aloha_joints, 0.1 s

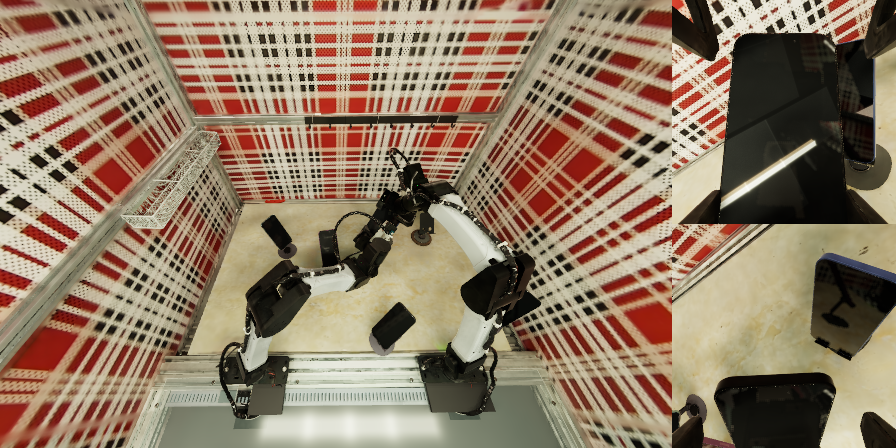R joints 18 110 112 -59 -2 46, 460 -144 243, 51 21 -83, -35 -84 -43, 93. L joints -55 116 75 22 -41 16, 406 -86 183, 94 -22 -26, -32 -83 -45, 71. Camera -53 54 799, 63 0 -77, 0 -100 0
[-0.968, 2.018, 1.310, 0.380, -0.713, 0.274, 0.76, 0.321, 1.921, 1.960, -1.032, -0.039, 0.809, 0.99]

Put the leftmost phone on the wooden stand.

[-0.968, 2.018, 1.310, 0.379, -0.713, 0.272, 0.33, 0.323, 1.919, 1.940, -1.002, -0.053, 0.816, 1.00]
